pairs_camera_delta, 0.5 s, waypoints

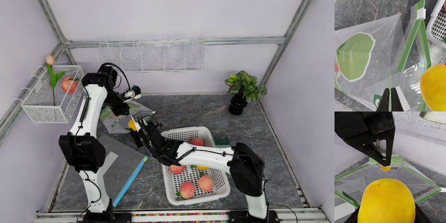R -129 67 793, -52 -41 75, 82 -48 31, 60. L -189 6 827, 28 46 84, 56 64 -53, 1. Camera 875, -1 -64 -77

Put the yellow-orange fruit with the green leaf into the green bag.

R: position x=-28 y=-14 z=+39 rotation rx=+5.7 ry=-6.0 rz=+4.6 grip=-15 | L: position x=+0 y=+0 z=+0 rotation rx=+0.0 ry=-0.1 rz=+0.1 grip=-1
